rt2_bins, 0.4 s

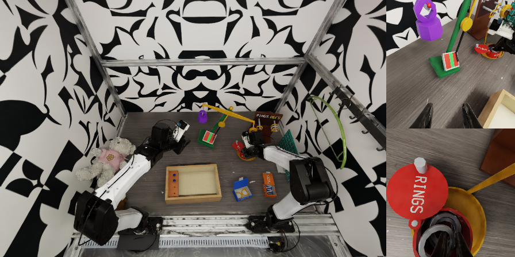R 370 -269 56, 48 -4 -88, 24 -96 18, 9. L 338 94 240, 59 -62 -52, -72 -70 1, 32. Camera -123 63 903, 62 -1 -78, -1 -100 0

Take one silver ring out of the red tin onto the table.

0 129 130 129 128 127 127 255 127 126 127 128 128 126 165
